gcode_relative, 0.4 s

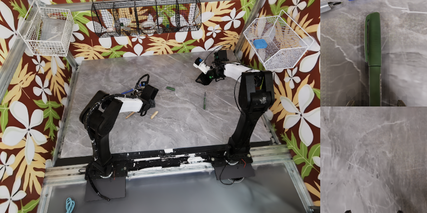R 457 -234 79, 43 43 -79, 71 -71 0, 42. L 376 91 16, 63 0 -78, 0 -100 0, 37. Camera -169 43 857, 51 -3 -86, -9 -100 -2

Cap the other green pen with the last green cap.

T1 G91 G1 X0.5 Y0.7 Z-1.3 A0.1 B0.2 C0.2 S43.0
T2 G91 G1 X-9.9 Y-14.1 Z46.9 A-0.3 B-0.2 C-0.3 S37.4
